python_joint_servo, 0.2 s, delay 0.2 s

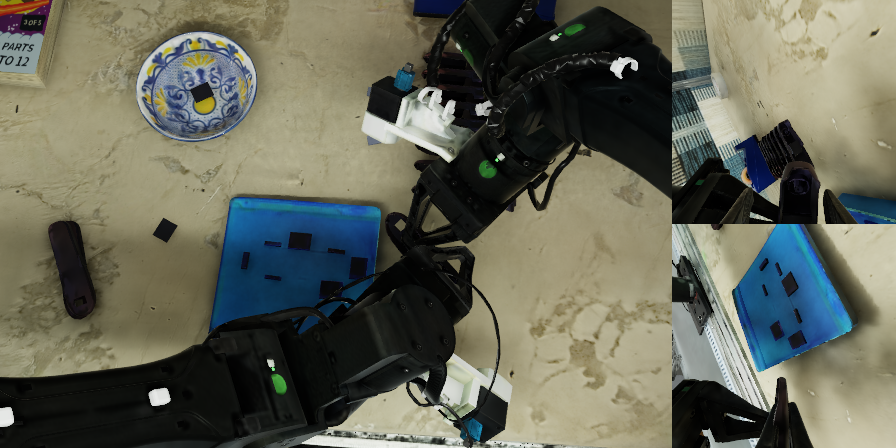R joints 31 107 77 -60 -40 -15, 239 -36 99, -34 57 -75, 59 -50 -64, 7. L joints -70 90 45 4 -23 82, 199 -56 100, 59 -52 -62, -34 53 -77, 48. Camera 3 2 860, 31 4 -95, 1 -100 -4
right.servo_j([0.542, 1.868, 1.350, -1.045, -0.705, -0.267])
right.gripper.move(0.007)
left.servo_j([-1.225, 1.564, 0.779, 0.068, -0.404, 1.432])
left.gripper.move(0.048)

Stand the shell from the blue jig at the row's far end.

right.servo_j([0.516, 1.890, 1.356, -1.056, -0.696, -0.303])
right.gripper.move(0.000)
left.servo_j([-1.268, 1.452, 0.746, -0.039, -0.440, 1.398])
